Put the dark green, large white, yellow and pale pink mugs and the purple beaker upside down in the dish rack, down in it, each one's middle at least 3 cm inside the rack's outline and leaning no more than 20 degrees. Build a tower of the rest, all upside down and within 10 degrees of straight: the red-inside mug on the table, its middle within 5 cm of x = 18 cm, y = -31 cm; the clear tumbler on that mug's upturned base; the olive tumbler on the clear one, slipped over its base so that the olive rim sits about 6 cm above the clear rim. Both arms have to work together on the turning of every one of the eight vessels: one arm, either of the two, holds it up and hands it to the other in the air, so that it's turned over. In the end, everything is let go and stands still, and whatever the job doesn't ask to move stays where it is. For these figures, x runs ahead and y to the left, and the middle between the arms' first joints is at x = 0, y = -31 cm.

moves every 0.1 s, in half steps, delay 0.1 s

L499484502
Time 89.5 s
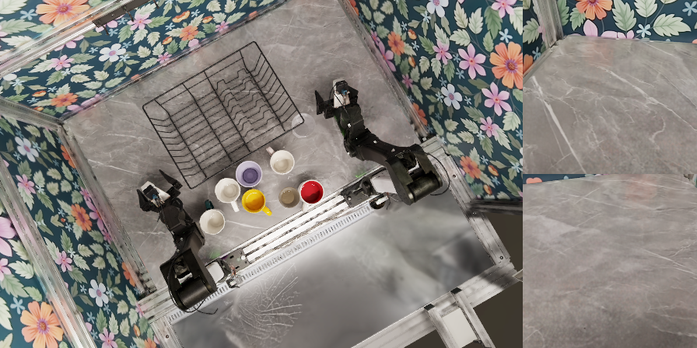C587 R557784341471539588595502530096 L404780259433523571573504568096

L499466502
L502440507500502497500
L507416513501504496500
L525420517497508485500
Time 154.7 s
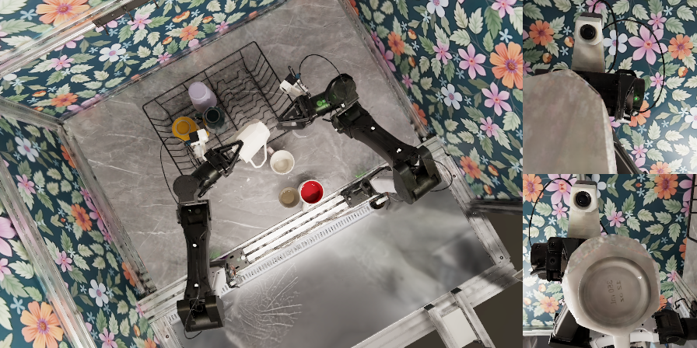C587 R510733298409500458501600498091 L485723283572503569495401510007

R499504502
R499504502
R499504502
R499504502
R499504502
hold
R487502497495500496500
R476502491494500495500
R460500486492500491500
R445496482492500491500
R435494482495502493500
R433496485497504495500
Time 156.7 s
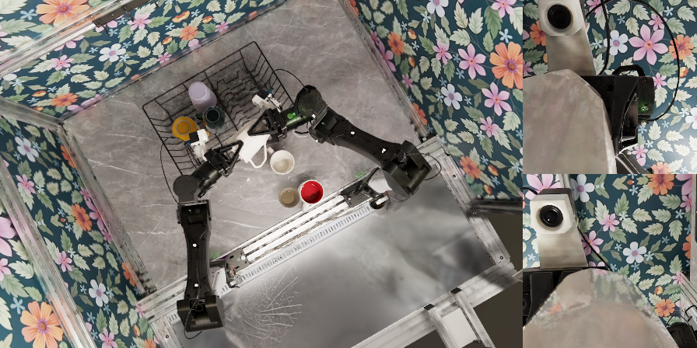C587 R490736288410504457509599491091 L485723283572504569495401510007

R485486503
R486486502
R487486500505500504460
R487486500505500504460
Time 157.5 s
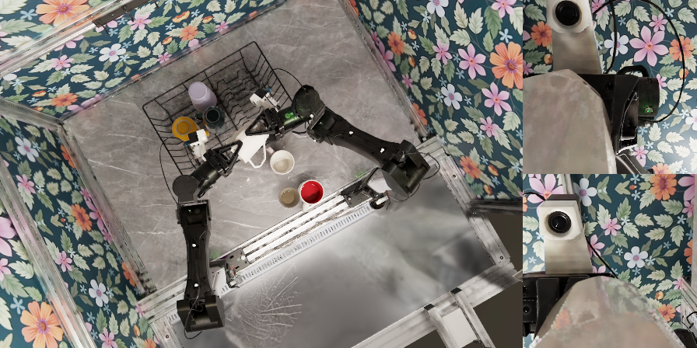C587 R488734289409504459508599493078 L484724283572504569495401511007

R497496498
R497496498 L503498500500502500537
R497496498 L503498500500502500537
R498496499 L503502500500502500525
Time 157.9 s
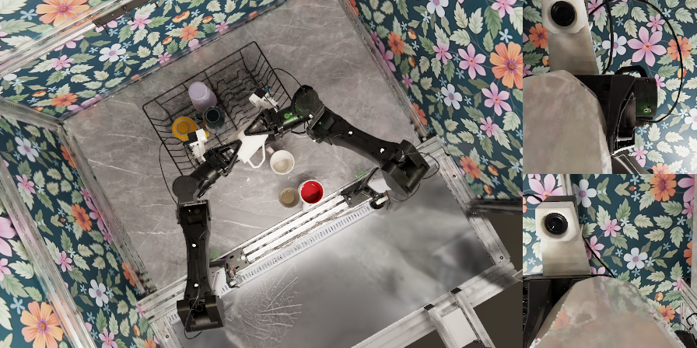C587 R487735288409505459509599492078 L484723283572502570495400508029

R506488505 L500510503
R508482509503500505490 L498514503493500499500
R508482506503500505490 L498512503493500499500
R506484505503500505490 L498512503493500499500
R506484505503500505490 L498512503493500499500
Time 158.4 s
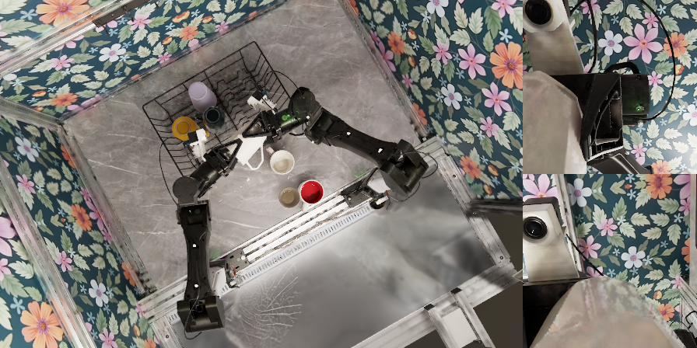C587 R487736288409506459510599491078 L484722283572501570496400507042

R513486510503500505490 L486512492494500498500
R517486514503500505490 L473510479
R514488508 L456510462497498500500
R510490500 L443510449
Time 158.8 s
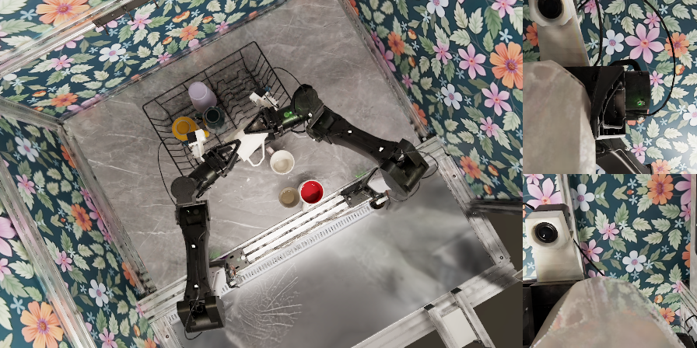C587 R488735291408505460509599492078 L482722282572502570496400507042

R506490492 L443514449499494507500
R504492488 L447518458503490512500
R498492503507500501490 L453524475504484521500
R492492517511504499490 L453530491503478528500
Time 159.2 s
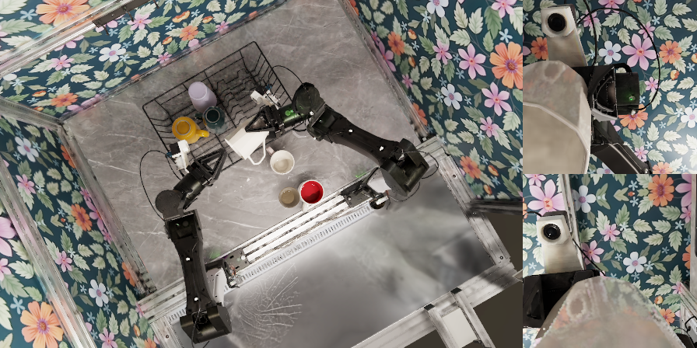C587 R488735291408505460508599492079 L472720276567502574500400503042

R469498529521512493490 L455534502504474534540
R450510537527518488490 L450530509504470539540
R433534536532524479490 L447524509506468543535
R424560531535526472490 L444518506505466548515
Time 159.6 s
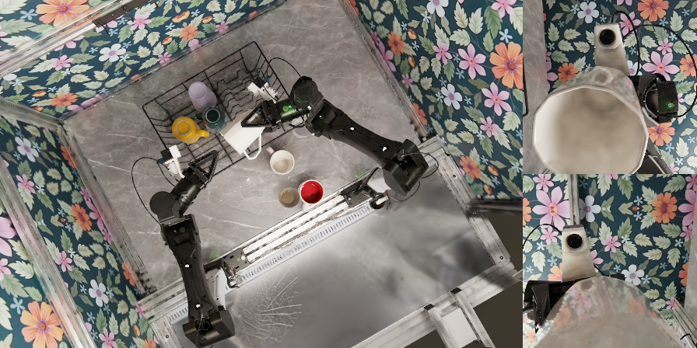C587 R484729296406507466505600504078 L467723276559510580515401501084

R428580517537522463490 L442520502503468551508
R436584513541520458490 L440524498500470551500
R450580511544516458490 L439528493497472552500
R460576509546514458490 L442532487494472552500
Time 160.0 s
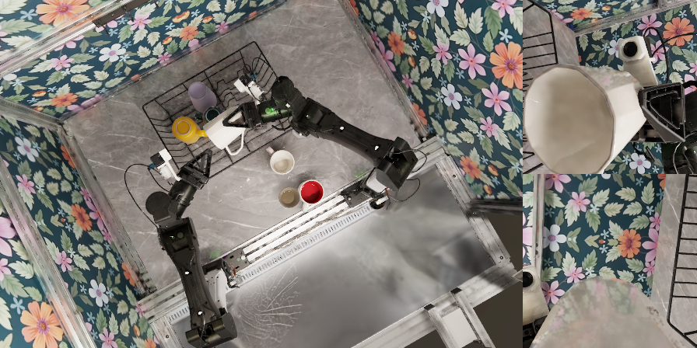C587 R473733299405523478518596522079 L460725276543519588537407502095

R471576505548508456490 L444530484492476555500
R476576501548506456490 L445528479489478555500
R485576496546502455490 L445528476488480557500
R492574494547498453490 L446530472485482554500
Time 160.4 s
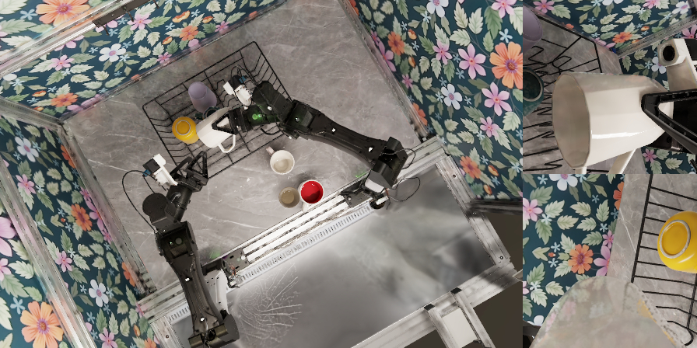C587 R467738299409541490533584542078 L453728274528530591559420509095

R499570492546494452490 L448532466482484555500
R503566490546492452490 L449532462479486555500
R510566487545490454490 L450532457476488555500
R514566486543488452490 L452532454476490555500
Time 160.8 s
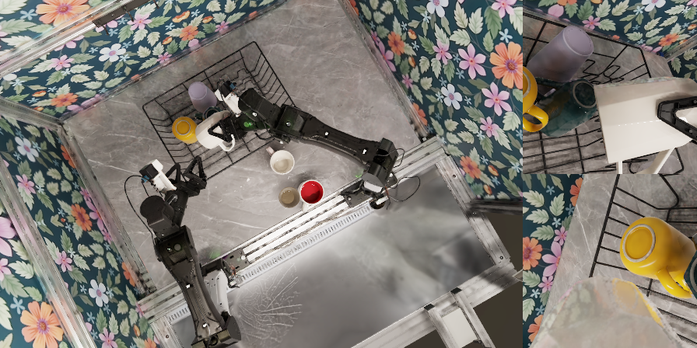C587 R465742298418557500546565560078 L446731270513542590577438518095

R520564485544486451490 L453532450473492553500
R521558486543484450490 L456532447472494552500
R527554486541482451490 L457528445470496550500
R530552488537482453490 L461526446471498546500
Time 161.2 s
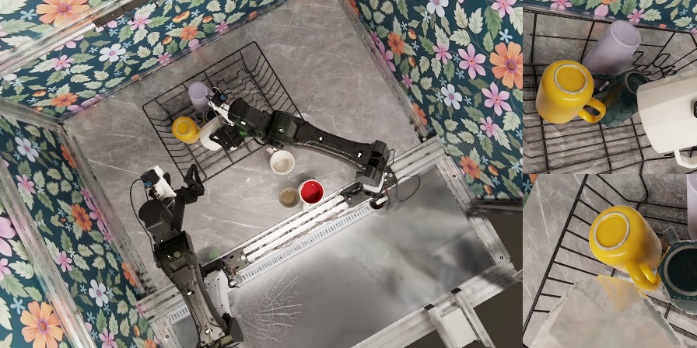C587 R466745296428569509550543575078 L441734264499553585589462525095

R529550490530486460490 L468524454476498537500
R527550491526488462490 L474522459478498531500
R525546492522488466490 L477518464479500527500
R522542489519488469490 L479514468483498522500
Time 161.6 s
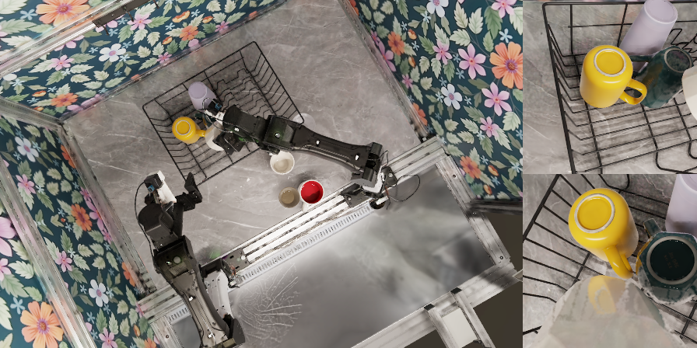C587 R469747295437576515550524583078 L437736258489560579594481527095

R522538489515490471490 L481510469484498520500
R517536491513492474490 L484510475488498516500
R515536491512492476490 L486510476489498514500
R517536491512492476490 L486508476489498514500
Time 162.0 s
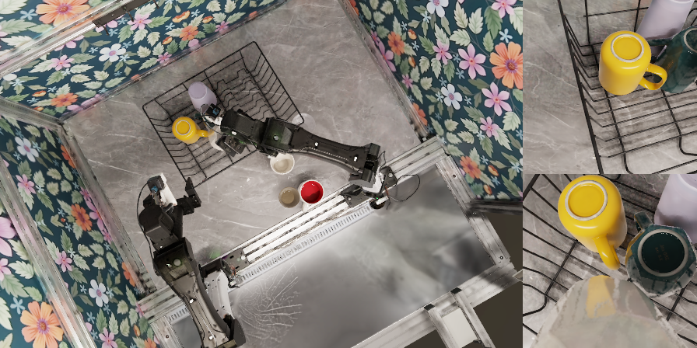C587 R470747295442579518547515587078 L436737255485564575596491527095

R517538488513492474490 L486508476487498513500
R514536488510494477490 L488506480491498508500
R512534492505496481490 L488504486493496505500
R511534493504496483490 L490506490495496503500
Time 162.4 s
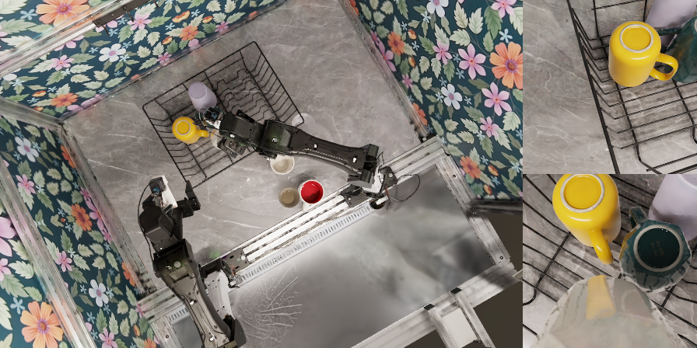C587 R471747294445581520546509589078 L435738253482566573597497526095

R509534495502498484490 L492504491
R509534495502498484490 L493502492
R509530495500498487490 L495502493
R507520495500498490490 L494502495
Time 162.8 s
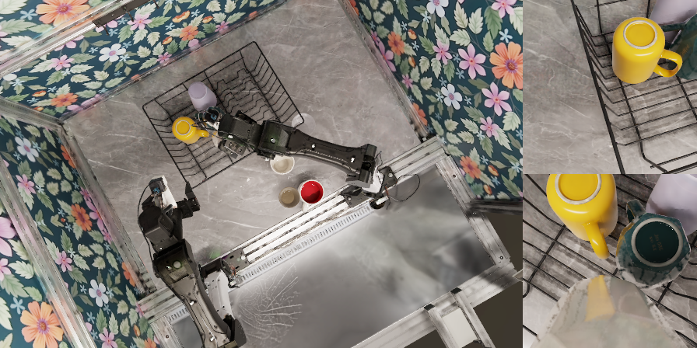C587 R472750294448583521545506589078 L434738253481567572596499526095

R505506497 L495502496
hold
hold
hold
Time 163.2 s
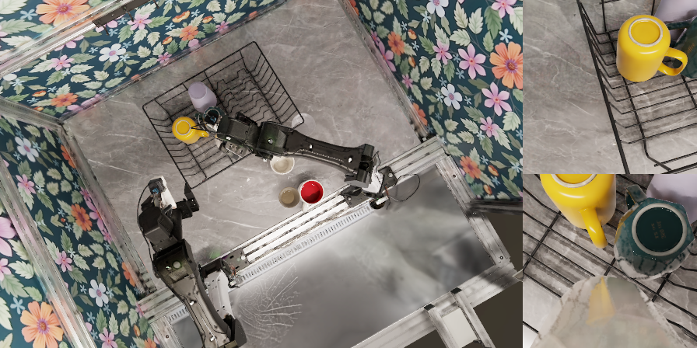C587 R473752294451585520545504589078 L434738252480568571596499528095

hold
R496514502498500499490
R495532503497500495490
R492562504496500489490
R488588506495500483490
R491574505496500486490
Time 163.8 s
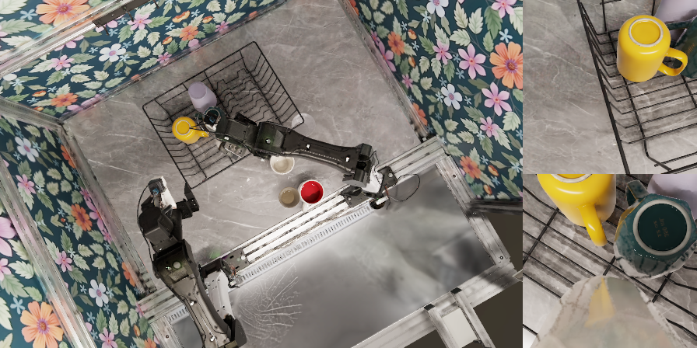C587 R472755294453586520545504589078 L434738252480568571596500528095

R493582505494500485490
R498584506495500483490
R498572506496502486490
R501582506494502482490
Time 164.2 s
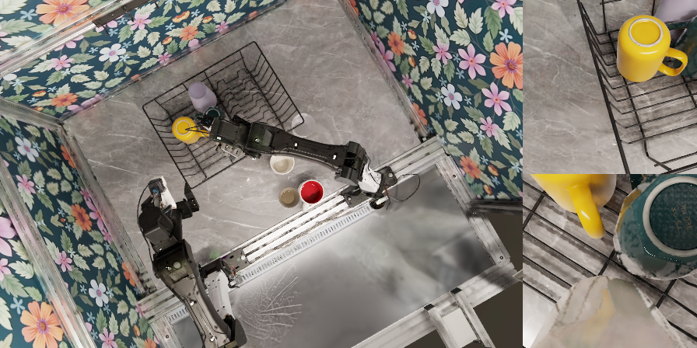C587 R470766294460590518545502589078 L434738252480568571596500528095

R503584505494502482490
R506576505494502485490
R508566503496502486490
R509550505496502489490
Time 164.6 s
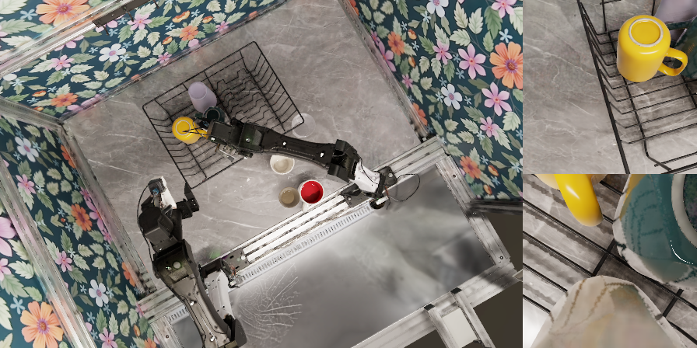C587 R470777294467593516545501589078 L434738252480568571596500528095

R510546503496502489490
R512542504495502491490
R512538504496502492490
R512528504496502492490
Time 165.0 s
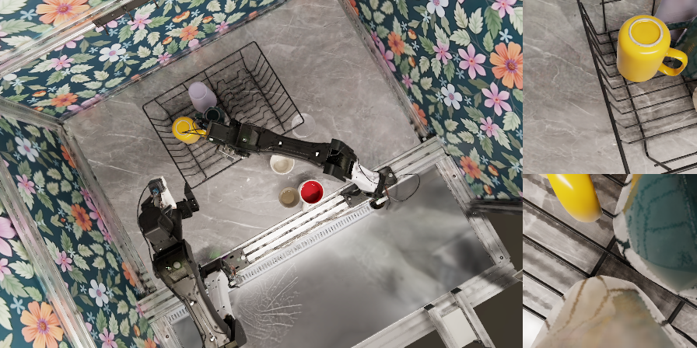C587 R469781294469594515545500589078 L434738252480568571596500528095

R512524504497502495490
R513526503496502492514
R513522503497502495514
R513522503497502495513
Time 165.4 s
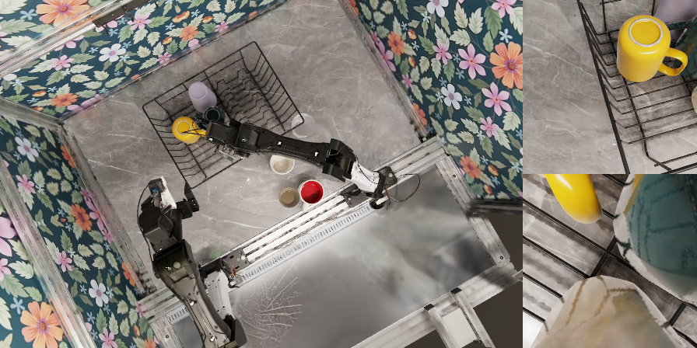C587 R469781294469594515545500589084 L434738252480568571596500528095

R516524502496502492500
R520526501496502489500
R520524498496500489500
R518524497495500491500
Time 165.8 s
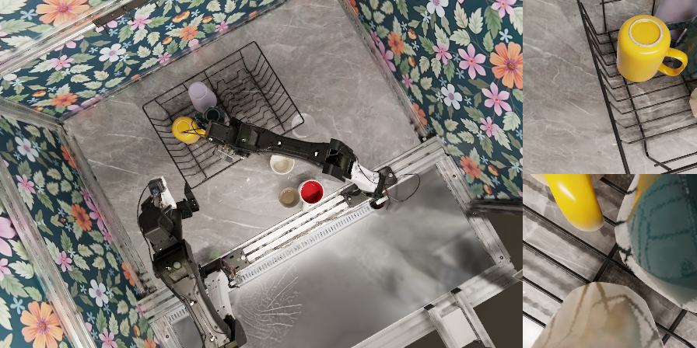C587 R468781295468593516545500589091 L434738252480568571596500528095

R515522497496500492500
R514500498498500493500
R511476499
R512442497
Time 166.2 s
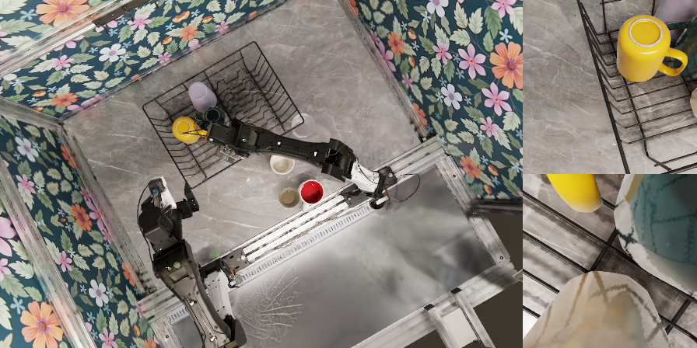C587 R471783294472595514545500590091 L434738252480568571596500528095

R514414496
R532398492502502501500
R554398484500504497500
R577406477
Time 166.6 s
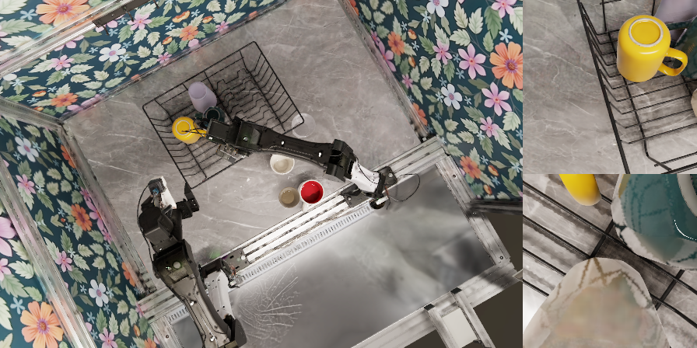C587 R473776293474596513545500590091 L434738252480568571596500528095

R586402476502504501500
R586408476502506504500
R586426476503506502460
R584450478503506500460
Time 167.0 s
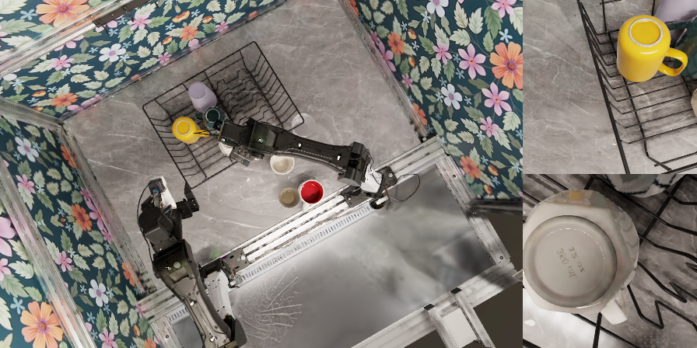C587 R486766290478597512546499589082 L434738252480568571596500528095

R590464477502506497470
R562466486503506500490
R561464485503506502495
R567468484505506504500
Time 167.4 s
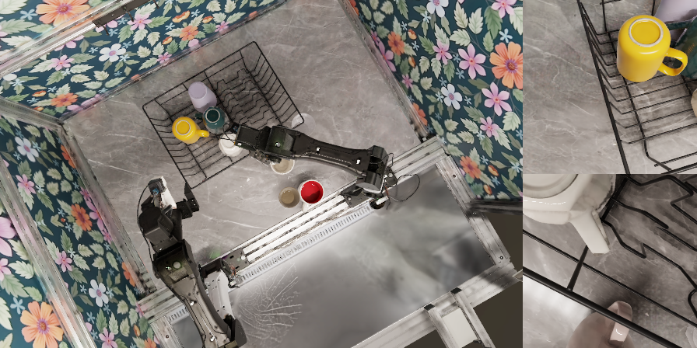C587 R499764286483598512547497588043 L434738252480568571596500528095

R584474478503506502500
R558468485505504507500
R548470487505504507500
R544478489505504507500
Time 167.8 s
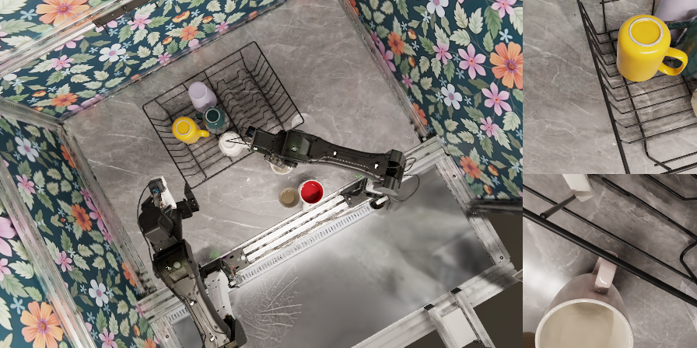C587 R511763283486598512549496587043 L434738252480568571596500528095

R551488487503504502500
R543482488503504505500
R529478492504504508500
R525480494505502507500
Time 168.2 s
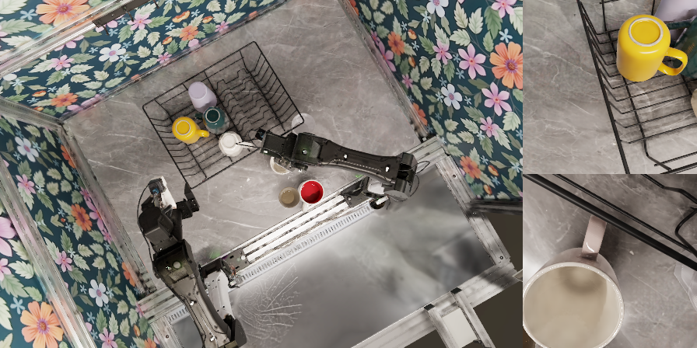C587 R518763281489599511550496587043 L434738252480568571596499528095

R522484495505502507500
R519484495505502507500
R517482495505502507500
R514480496507502508500
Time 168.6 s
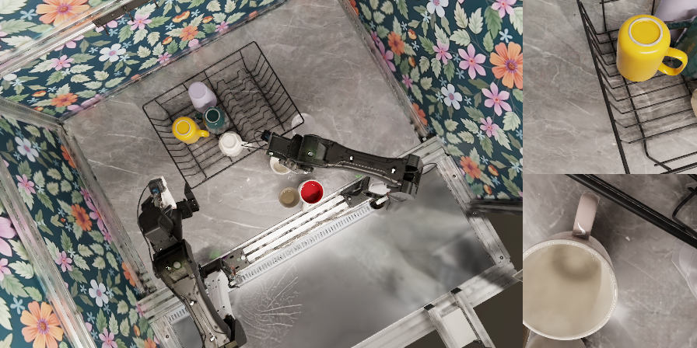C587 R522764280490599511550495586043 L434738252480568571596499528095

R515482497505502507500
R514482496505502507500
R508480496504502508500
R504480498504502508500
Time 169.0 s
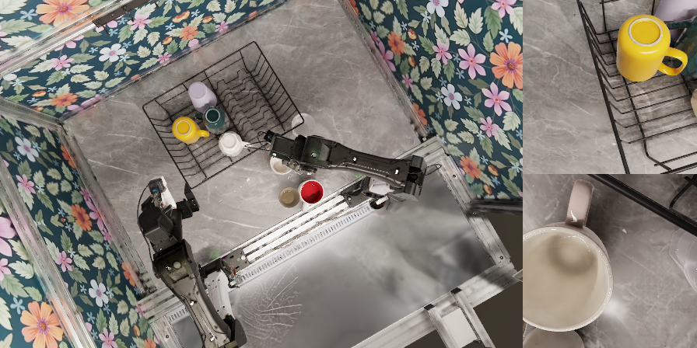C587 R524764280490599512551495586043 L434738252480568571596499528095

R501480498504500508500
R501482498504500508500
R500482497504500508500
R498484499505500507500
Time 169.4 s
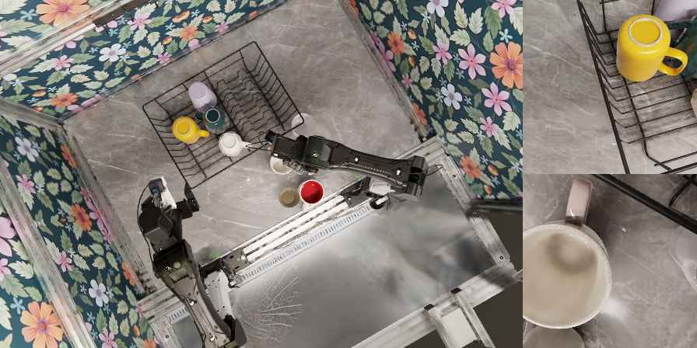C587 R525764280489599512551495586043 L434738252480568571596499528095

R497488500
R496496499
R497498500
R497498500
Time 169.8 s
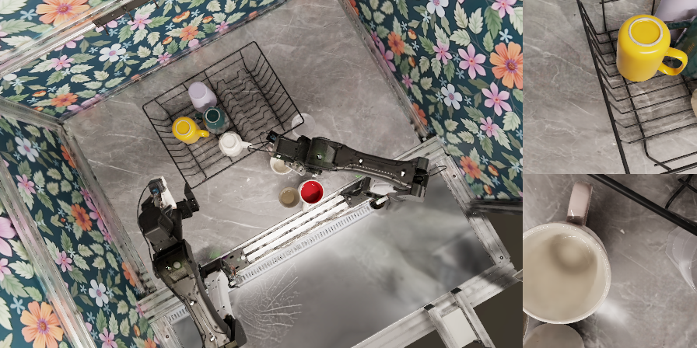C587 R525762280487598514551495586043 L434738252480568571596499528095

hold
hold
R491514505
R484530510499502502500
R479556517
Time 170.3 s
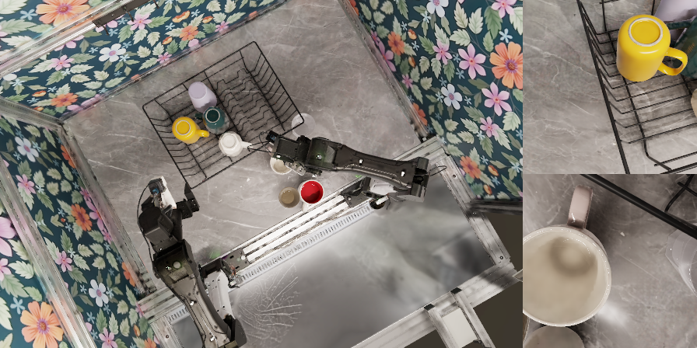C587 R524762280486598514551495586043 L434738252480568571596499528095

R477578523498504499500
R474594523
R474600523498504499500
R479590519
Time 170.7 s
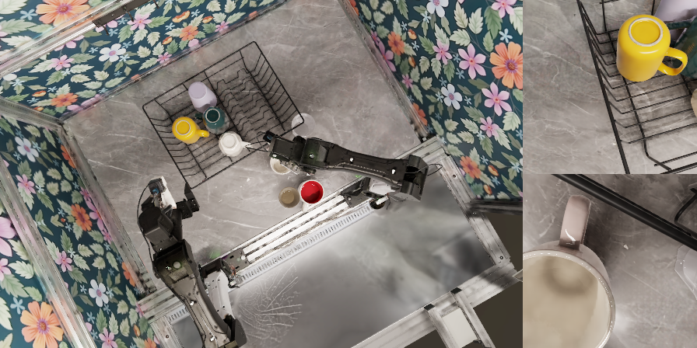C587 R522773282487598514552494585043 L434738252480568571596499528095

R483578515
R486560512
R490552510
R493536509
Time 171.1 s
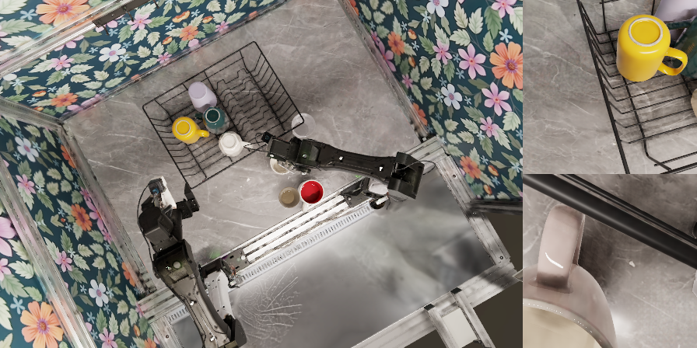C587 R521783282486598515553495585043 L434738252480568571596499528095

R497526508
R499520507498502496460
R502520507498502496460
R506520505498500493480
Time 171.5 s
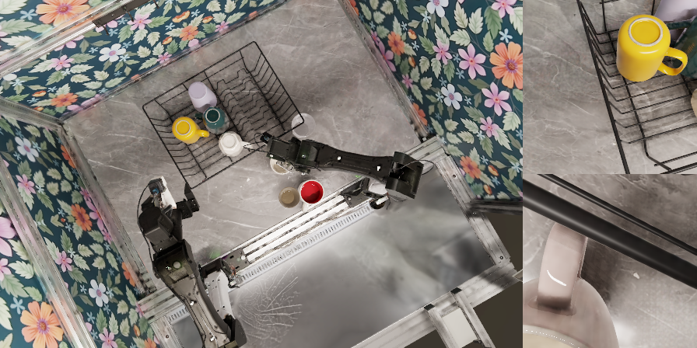C587 R519785283484598516553495584014 L434738252480568571596499528095

R506520502495500493494
R506520502497500495494
R504518501498500493494
R504518501499498494494
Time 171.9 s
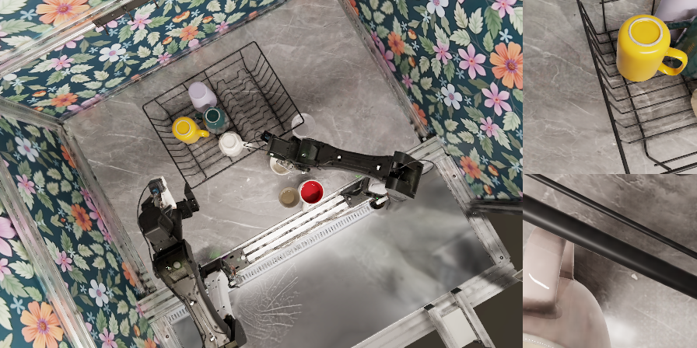C587 R519785283484598515554496584007 L434738252480568571596499528095

R504518501499498494494
R504518501499498494494
R504518501499500494494
R504500501499500494494
R504482501499500494494
R515456494497502498494
R527430486496506502494
R524426486498506506494
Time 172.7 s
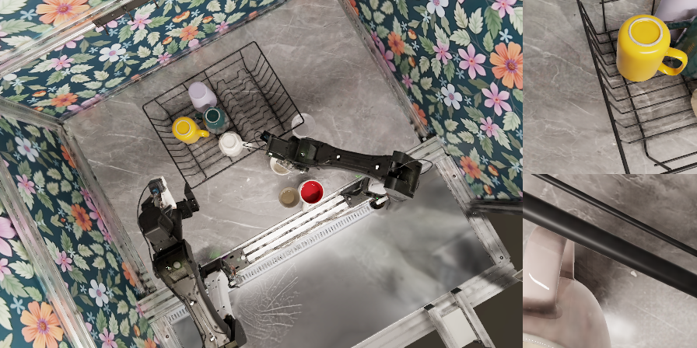C587 R521784283487598514554495584007 L434738252480568571596499528095

R530412478496510517494 L502500507505498497500
R534402471494512526494 L504498514508498493500
R543402462492514529494 L506498518510496490500
R553416453485520532494 L512494533518494481500
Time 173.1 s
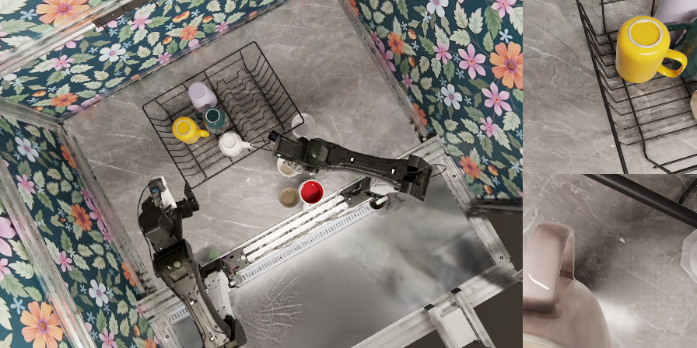C587 R526775281485598514557498582007 L434739253480567572596498528095

R558434446479524532494 L518494545524490473500
R530454452474528536494 L526494557529490464500
R496460463472528542494 L530490562532490459500
R447466483469530545494 L533488565535490453500
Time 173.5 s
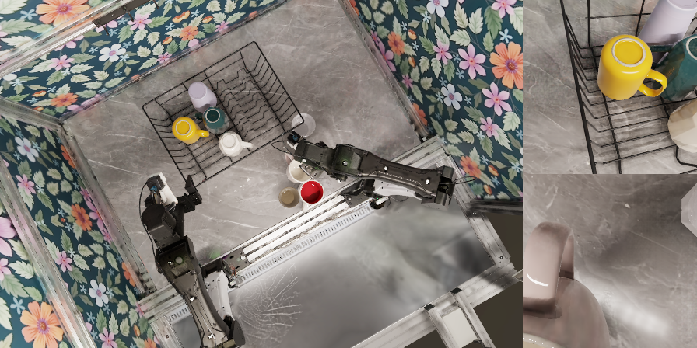C587 R535768275473596509565511575007 L436739258485561578594484531095

R412466499469530552494 L534486566534490451500
R389460511469528558494 L539484564533492449500
R379456516470526560494 L540482562533492449500
R377450520469524562494 L542480556531494448500
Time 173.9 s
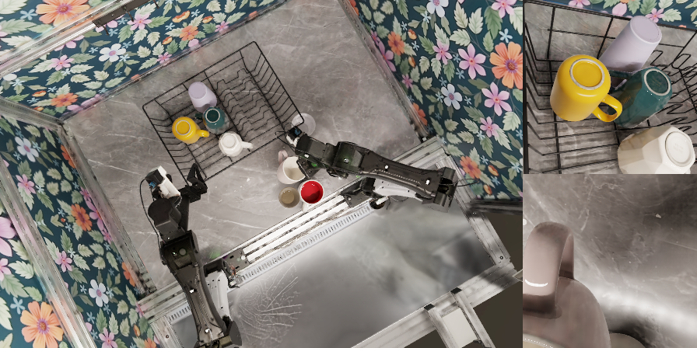C587 R527768275460592501573531561007 L442739266494552585586459531095

R376440521469522565494 L543480552530496447500
R378432525469518568494 L547478547528500446500
R381424528469516568494 L549478544526502444500
R385416531470514570494 L553478540525504443500
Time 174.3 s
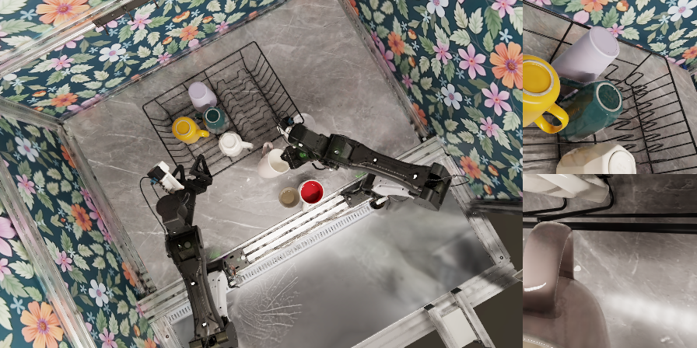C587 R514768279443582495573553544007 L449738273504541591572436525095

R387408533470510570494 L554478535523506442500
R396402535470506573494 L555478531521508442500
R400394535471504574494 L556478526519510444500
R410388549476504575494 L557476522518512442500
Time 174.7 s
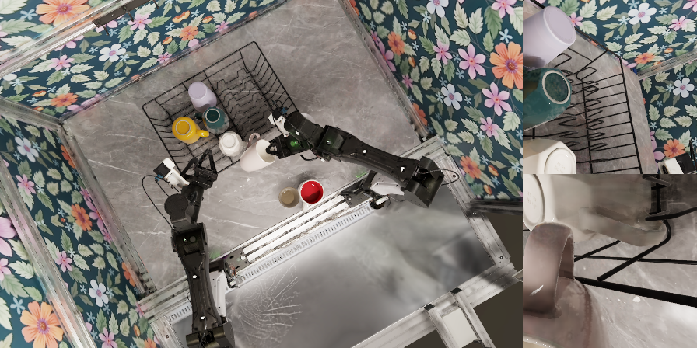C587 R502765284427567488563573526007 L456737277516529594553417517095

R419384548476500575494 L559476516515512443500
R439390525484494564494 L541478512512510459500
R451388520489488562494 L541480510510510462500
R462386516491484562494 L538482507509510463500
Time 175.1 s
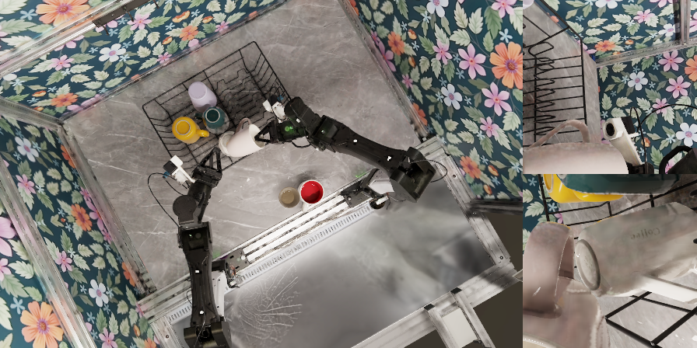C587 R494762293414549487548587509007 L464736278527518595532406509095

R465390518493482561494 L539488506506512464500
R475398518494482556494 L536490503503512467500
R484402510497482552494 L532490502504512470500
R490404503503480548494 L530490501503510474500
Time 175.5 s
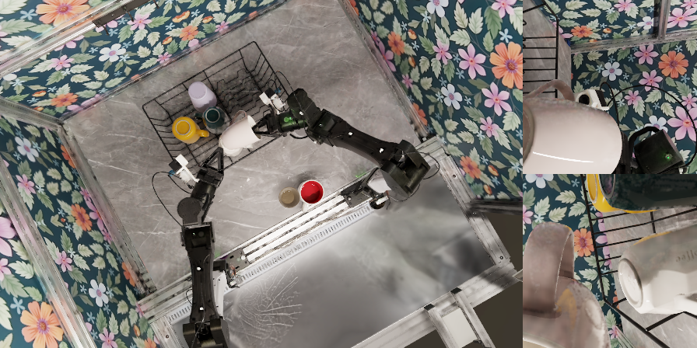C587 R490757298407533481533594500007 L469734278534511594516402505095

R494406501505480545494 L527492501503510477500
R494412498509482540494 L522494502501508483500
R498418499508482537494 L519496502501508483500
R502424497510482536494 L520498501501508483500
